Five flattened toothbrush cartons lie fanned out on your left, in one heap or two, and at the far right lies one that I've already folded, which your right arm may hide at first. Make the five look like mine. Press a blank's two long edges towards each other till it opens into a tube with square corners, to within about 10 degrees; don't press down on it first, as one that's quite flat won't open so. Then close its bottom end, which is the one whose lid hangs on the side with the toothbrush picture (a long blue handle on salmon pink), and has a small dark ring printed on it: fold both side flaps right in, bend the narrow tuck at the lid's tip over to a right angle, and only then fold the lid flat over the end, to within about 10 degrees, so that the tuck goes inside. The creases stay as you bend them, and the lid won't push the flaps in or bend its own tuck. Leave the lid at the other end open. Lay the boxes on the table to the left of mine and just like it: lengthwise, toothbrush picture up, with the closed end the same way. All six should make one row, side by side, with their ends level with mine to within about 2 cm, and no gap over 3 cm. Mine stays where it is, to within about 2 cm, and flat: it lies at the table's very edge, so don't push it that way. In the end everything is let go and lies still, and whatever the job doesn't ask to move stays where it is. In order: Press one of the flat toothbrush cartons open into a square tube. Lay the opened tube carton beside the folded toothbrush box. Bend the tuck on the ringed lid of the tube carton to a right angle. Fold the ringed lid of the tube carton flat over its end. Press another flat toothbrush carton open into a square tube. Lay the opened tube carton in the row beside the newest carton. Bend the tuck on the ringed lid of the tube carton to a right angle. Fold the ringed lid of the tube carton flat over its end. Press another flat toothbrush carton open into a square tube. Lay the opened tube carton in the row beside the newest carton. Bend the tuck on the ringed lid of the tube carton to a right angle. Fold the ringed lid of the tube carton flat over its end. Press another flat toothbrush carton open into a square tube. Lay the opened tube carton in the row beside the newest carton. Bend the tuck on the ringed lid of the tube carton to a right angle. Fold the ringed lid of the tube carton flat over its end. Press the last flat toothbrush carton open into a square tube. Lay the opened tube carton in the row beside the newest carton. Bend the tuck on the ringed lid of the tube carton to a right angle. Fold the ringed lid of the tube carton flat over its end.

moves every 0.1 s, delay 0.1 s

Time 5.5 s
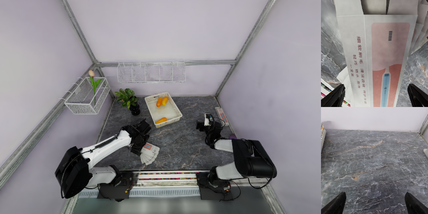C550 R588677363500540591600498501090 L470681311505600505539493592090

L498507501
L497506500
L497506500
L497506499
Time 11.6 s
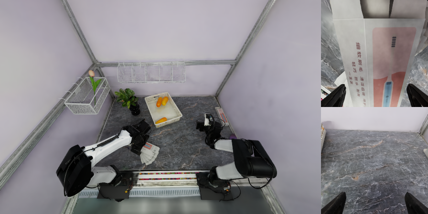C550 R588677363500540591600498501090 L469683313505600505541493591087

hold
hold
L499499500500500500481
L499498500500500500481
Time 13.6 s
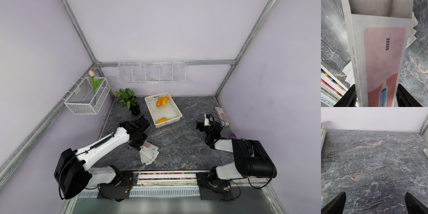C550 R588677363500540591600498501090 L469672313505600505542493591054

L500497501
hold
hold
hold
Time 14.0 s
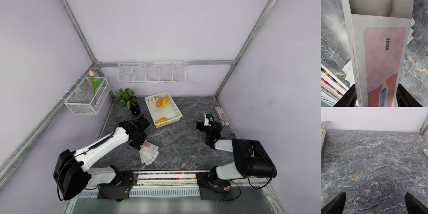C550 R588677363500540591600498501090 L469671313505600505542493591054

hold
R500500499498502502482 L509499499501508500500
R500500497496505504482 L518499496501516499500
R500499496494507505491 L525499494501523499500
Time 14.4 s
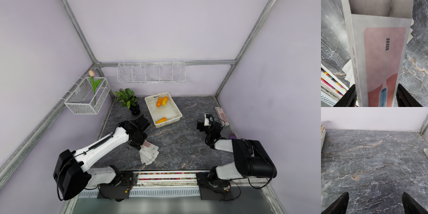C550 R588678362501543590600499500073 L472670312506600507548491587054

R500495497494508506500 L527501493500526500500
R502494498494509506500 L528503493499527500500
R503495498493510507500 L529504493499528500500
R502497496493510507500 L530503493499529500500
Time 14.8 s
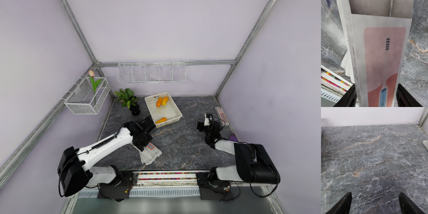C550 R588677361505549587600504492073 L480669310507600506569491572054

R502497496492510507500 L531503492499530499500
R502497496493510507500 L531504493499530499500
R502496496493511507500 L531505494499530499500
R502496496493511507500 L532505497499530499500
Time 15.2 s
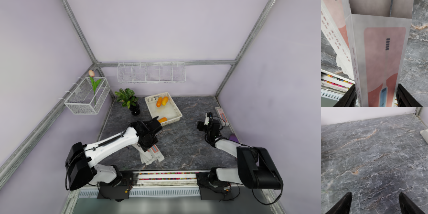C550 R588678359509556582598509483073 L488669309508600504586490550054

R502496495493510506500 L533505499499530498500
R503495496493510506500 L533506501498530498500
R502495495493510506500 L532507502498531498500
R502495495493510506500 L532507503499531499500
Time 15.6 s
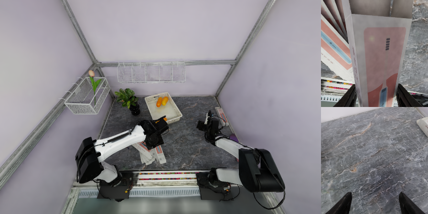C550 R588678358512563577596513475073 L498669310510599502596489526054

R501494495493510506500 L531508503499531499500
R502494494493511506500 L530508504499532499500
R501494494493511506500 L529509505498532499500
R502494494493511506500 L527510506498532500500
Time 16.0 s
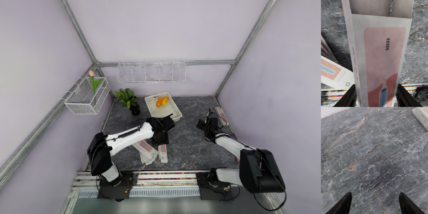C550 R588678357514569571593516466073 L505669313512599501599488502054

R502494493493510506500 L527511506498532500500
R502494493493510506500 L526511506498532500500
R501496493493510506500 L526512506497532500500
R501496493492510506500 L525513507497532500500
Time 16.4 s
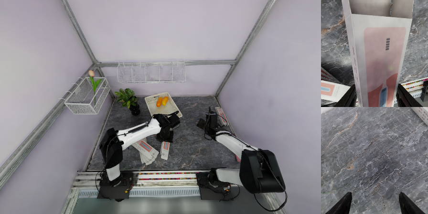C550 R589676355516575565588519456073 L514670319512599499595488471054

R501497493492510506500 L525514507497533500500
R501498493491510506500 L524516507497533501500
R501501492491510505500 L523517507497532501500
R501501491490510505500 L522520506497532501500
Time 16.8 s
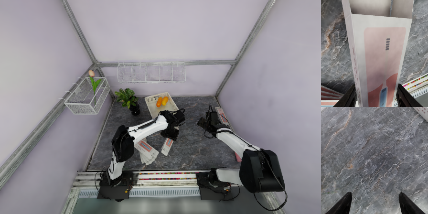C550 R589675354516580558583521448073 L522671324511599496583489445054

R501501490490510505500 L521522505497532501500
R501500491490510505500 L519526504497532501500
R501500491490510505500 L517529503497532500500
R501501490490510506500 L512534499496529500500
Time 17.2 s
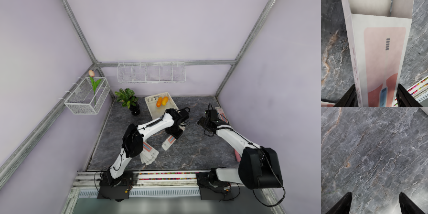C550 R589675353516584552578521441073 L527675328509599495567490427054

R501501490490510506500 L510536497496526500500
R501500489490510506500 L509538497496519500500
R500500490490510506500 L510539499497513499500
R500500490490510506500 L510537499497508499500
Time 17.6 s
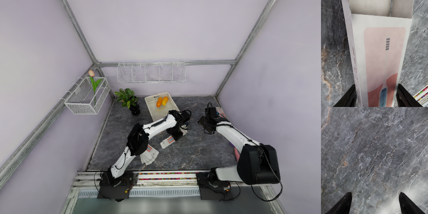C550 R588675352516588544571520433073 L528683328505599492553490416054

R501500489490510507500 L508536497496505500500
R501501489490510507500 L505531496495504501500
R501500488490510507500 L503526494495503501500
R500500489490510507500 L503520494496503500522
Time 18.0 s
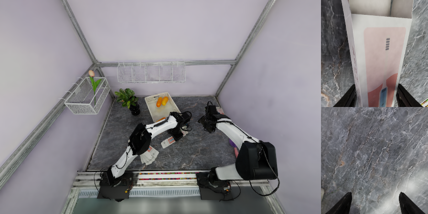C550 R588675350514592536564519426073 L529688329505599491551490415054

R500500488490510506500 L504516495496502499522
R501500488490510506500 L503501496498502497513
R501500488489509506500 L502487498500502494500
R501500489491507505500 L501484498500501494500
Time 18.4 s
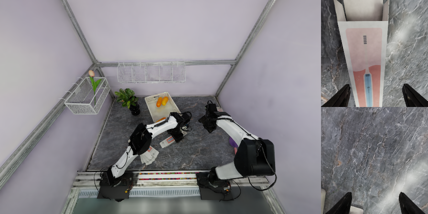C550 R589674349511595528556517419073 L529688328505599491550489414075

R500500490492507505500 L500468497504501490500
R500500489492507505500 L499454495507500486500
R500499490492507504500 L498449494508500485500
R486501488493505503500 L491455493510500483500
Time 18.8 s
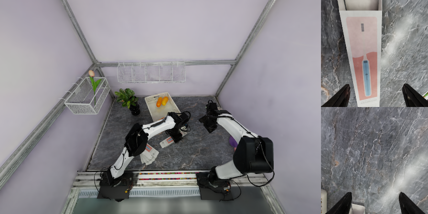C550 R588674348509597523551516415073 L526677326513599496549490414075

R471503485494503502500 L483469492510500483500
R460504483495502501500 L474480488510499485500
R469504484496502500500 L486485495508499487500
R473505481496504499500 L490484499510499485491
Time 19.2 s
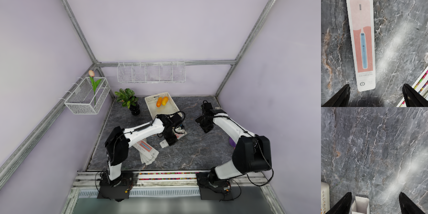C550 R577675346506597522552516416073 L516672319521598501548491413075

R473504480496505498500 L486486500511499484491
R466503479497504498500 L473487494511499484494
R474501482497504498500 L483484500510499486500
R477502482497505497500 L486481501511500485500
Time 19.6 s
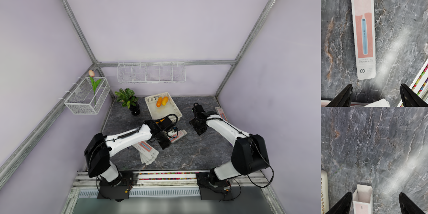C550 R565677342505598521552516416073 L507668315533594510549493413067

R476502482498505497500 L485484499512500485500
R469504480497504496500 L473489493511500485500
R478504482497504497500 L482487497510500487500
R479506483496505496500 L485484499511500486500
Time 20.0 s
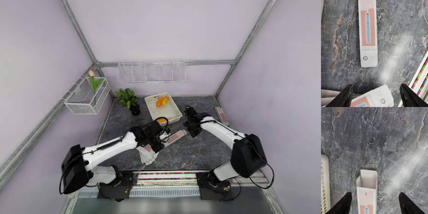C550 R553677339503598522551517416073 L498666311541589519549495413067

R477507484496505495500 L483485497511501486500
R471508483496504495500 L475488492510501486500
R477503487497504496500 L482487494509501488500
R483500491499505496500 L488487496508502488500
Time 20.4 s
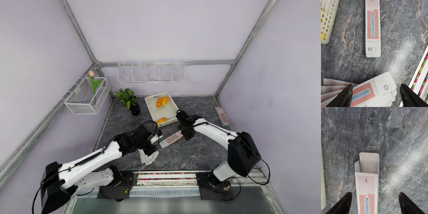C550 R544680335504598520552515416073 L489663308549583527551498414067

R487499492499505496500 L491491496506502490500
R488500492498504495500 L490494496505502491500
R489501491498503495500 L492492496506502491500
R494501493498503495500 L494494496505503493500
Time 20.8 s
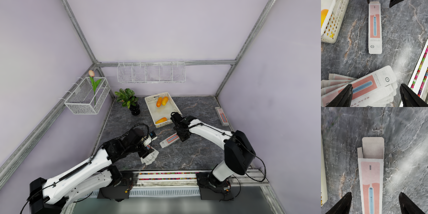C550 R537680333504598520549516415073 L485661306554578531551499414067

R497500493498502495500 L496496496504503494500
R499500494498502495500 L497497497503503495500
R499499494498502494500 L497498497502502495500
R498500494498502494500 L496498497502502495500
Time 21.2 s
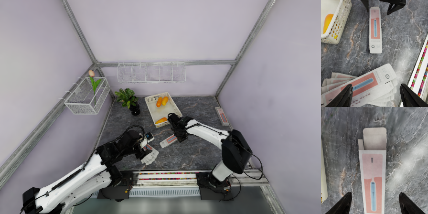C550 R534680332504598520549516414073 L482660305557575534551500414067

R498500494498501494500 L496498497502502495500
R502500494498501494500 L499499497502502496500
R505499494498501495500 L501500498501503497500
R507499495498501495500 L503500499501503498500
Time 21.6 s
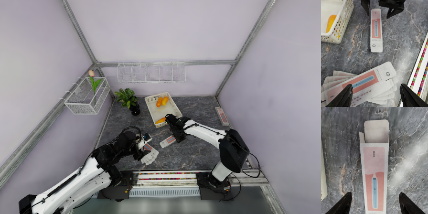C550 R532681332504598520549515414073 L480659304559573535551500414067

R507499496498501495500 L504500500501503498500
R507499496498501494500 L504500500501502498500
R507499496498501495500 L504499500501502497500
R507499496498501495500 L504499501501502497500
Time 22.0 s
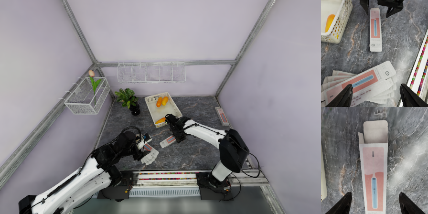C550 R532681332506598519548514414073 L480660304559574534550500413067

R505500496499500496500 L504498502501501498500
R503500498 L503496502
L503497502
L502498501
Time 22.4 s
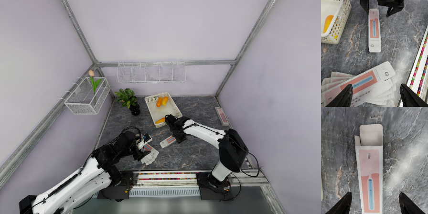C550 R534681330509598518549512413073 L481660304560572534549500413067

hold
hold
hold
hold
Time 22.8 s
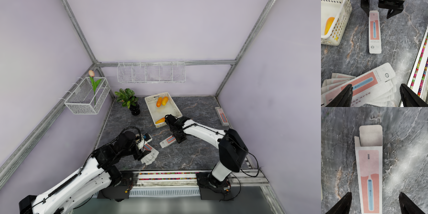C550 R534681331510598518549512413073 L481659304561572534549500413067

R497505507499499500500
R493509514498497499500
R494513513497498498500
R497515507496497497500
R502519502495498496500
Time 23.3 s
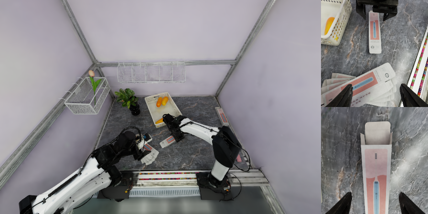C550 R531684333512598516550508414073 L481659304561572534549500413067

R502523501494498495500
R503525501494499495500
R503525501494499495500
R502516502496499497500
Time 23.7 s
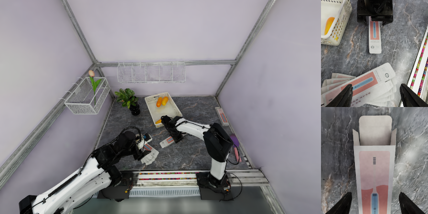C550 R532692333518598510551499414073 L481659304561572534549500413067

R501508503
R501501503
R502500502
R502500502
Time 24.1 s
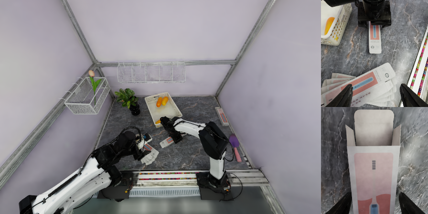C550 R532694333519598508551497414073 L481659304561572534549500413067

R502500502
R502500502500499501467
R501500501500499501467
R500500500500500500483
R500500499500500500492
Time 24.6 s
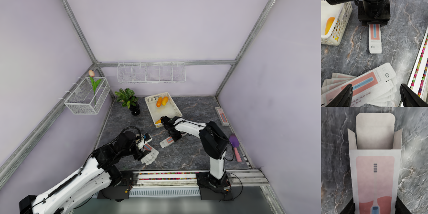C550 R532694334519598508551497414048 L481659304560572534549500413067

R500500499500500500492
R500500499500500500493
R500489499502500503490
R499478500505500505490
R499471499501500511490 L509492505502500496500
R499467498496501516490 L519484510505500492500
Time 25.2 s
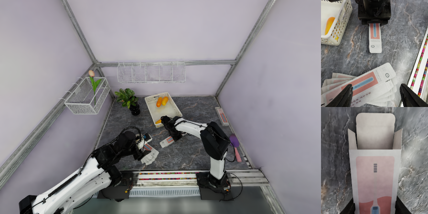C550 R532690334515598511552502414047 L481659304560572535550500413067

R499471495490500519490 L528476515507500489500
R498473491486499520490 L534470518509500486500
R493471489485498522490 L536466521510499485500
R491468489485498524490 L536463522510499483500
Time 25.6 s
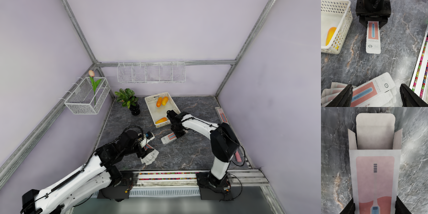C550 R533684335498600501549502413047 L489655308566566537549500413067

R490466489485497525490 L536462522511499483500
R490466488485497525490 L536460522511499482500
R490465487485497525490 L537460521511499482500
R490465486485497525490 L536460520511499482500
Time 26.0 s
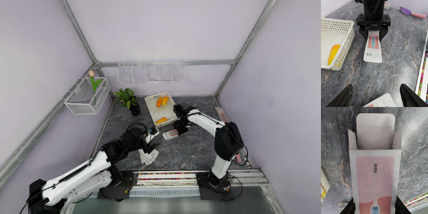C550 R533676335477597488548500412047 L498649314573555541549500413067

R490465486485497525490 L536459520511499482500
R490466486484497525490 L535457520512499482500
R491475486487497518490 L526464516510499486500
R491486487490498512490 L516472510507500489500
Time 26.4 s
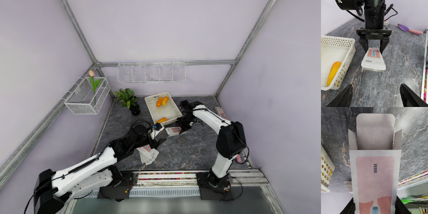C550 R533667335458588478548501412047 L507642319578543545550501413067

R492494488492498507490 L508479505505500492500
R493496491494499505490 L506483503504500494500
R494497493495499504490 L505486503503500496500
R494498494496499503490 L504488502503500496500
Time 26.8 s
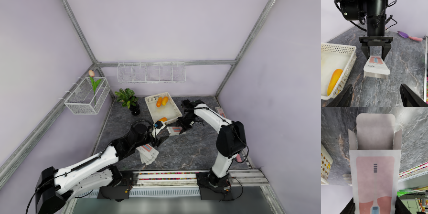C550 R532666333455585474549499413047 L508640320580539547550501414067

R496498496497500502490 L504490502503500497500
R497498498 L503495501
R498498499 L501498500
R498499500
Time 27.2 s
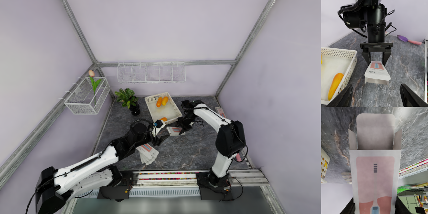C550 R531665332453584472549498413047 L509637320581535548550502414067

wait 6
L503509502498500503500
L507518504496501505500
L510524506495501506500
L510527506494501507500
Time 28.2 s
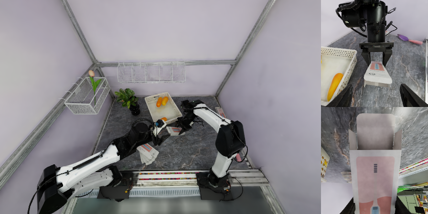C550 R531665332453584471550498413047 L511642322579540546550501414067

L508518504496501505500
L507509503498501503500
L504503501
L502503500
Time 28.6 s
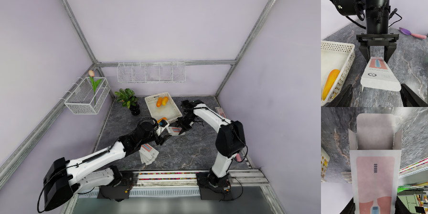C550 R531665332453584471549498413047 L513644323578543545550500413067

L501504499499500501460
L500504499499500501460
L500504499499500501462
L499504500499500501482
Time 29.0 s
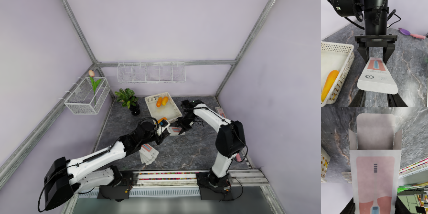C550 R531665332453584472549498413047 L514644323578543545550500413020

L499504500499500501491
L499504500
L499504500
L499503500
L502505502499500502500
L505507503
